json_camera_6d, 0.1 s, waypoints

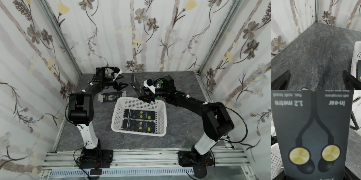R 38 25 824, -96 6 29, 15 -75 64, 71. L -82 -68 931, 88 -10 46, 40 68 -61, 94. Camera 883, -2 -61 -79
{"right": {"position": [0.038, 0.025, 0.824], "rotation": [-0.253, -0.660, -0.707, 0.152, -0.749, 0.645], "gripper": 0.071}, "left": {"position": [-0.082, -0.068, 0.931], "rotation": [0.257, -0.726, -0.638, 0.398, 0.681, -0.614], "gripper": 0.094}}

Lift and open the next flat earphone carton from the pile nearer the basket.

{"right": {"position": [0.045, 0.039, 0.821], "rotation": [-0.369, -0.639, -0.674, 0.183, -0.762, 0.622], "gripper": 0.061}, "left": {"position": [-0.115, -0.062, 0.945], "rotation": [0.298, -0.732, -0.613, 0.417, 0.677, -0.607], "gripper": 0.095}}
